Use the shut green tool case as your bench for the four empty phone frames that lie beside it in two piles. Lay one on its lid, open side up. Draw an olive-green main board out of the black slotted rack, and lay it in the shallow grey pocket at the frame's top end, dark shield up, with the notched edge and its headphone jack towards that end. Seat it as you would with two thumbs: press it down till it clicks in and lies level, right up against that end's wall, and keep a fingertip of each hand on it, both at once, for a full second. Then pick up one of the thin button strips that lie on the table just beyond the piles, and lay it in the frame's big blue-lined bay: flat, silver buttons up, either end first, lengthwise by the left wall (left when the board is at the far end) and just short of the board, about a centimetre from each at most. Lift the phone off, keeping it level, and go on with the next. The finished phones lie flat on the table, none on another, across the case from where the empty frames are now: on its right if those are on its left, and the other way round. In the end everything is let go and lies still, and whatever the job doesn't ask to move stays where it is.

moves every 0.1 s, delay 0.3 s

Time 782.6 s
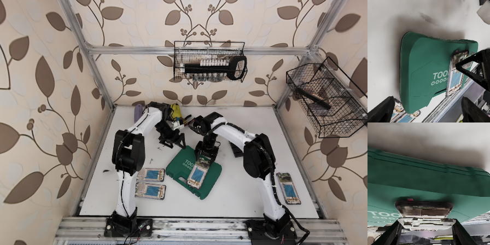C550 R525705356485592465591499459064 L492692369549583473574444462085

R498502502
R498502502
R499502502
R500502501
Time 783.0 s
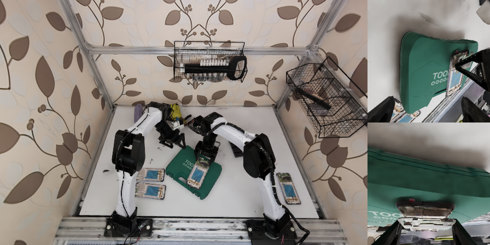C550 R524705356485593465591499459064 L492692369549583473574444462085

R500502501
R500503500
R501503500
R501502500
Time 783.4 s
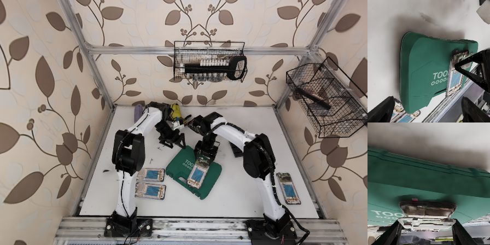C550 R524705357484593466591500459064 L492692369549583473574444462085

hold
hold
hold
hold
R500500500499500500514 L500500500500500500460
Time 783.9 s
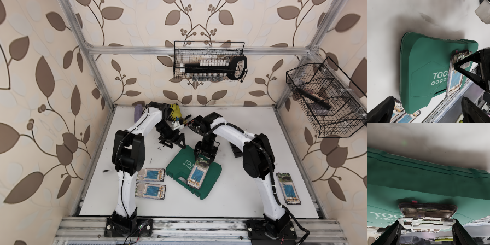C550 R524705357485593466591500459064 L492692369549583473574444462085

R500500500499500500510 L500500500500500500460
R501500499499500499506 L500500499500500500460
R502500498 L500500500500500500460
R502499498 L500500500500500500463
R502499498 L499500500500500500485
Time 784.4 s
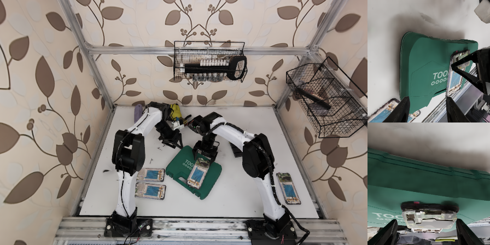C550 R524705357485593466591500459074 L492692369549583473574444462041

hold
hold
hold
R500487500
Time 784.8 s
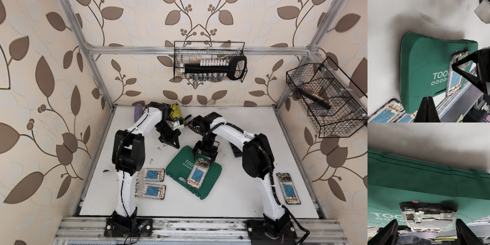C550 R524705357485593465591499459074 L492692369549583473574444462000

R500474501
R502478499509501506481
R506488494517502511481
R509496491523504515471 L513504492
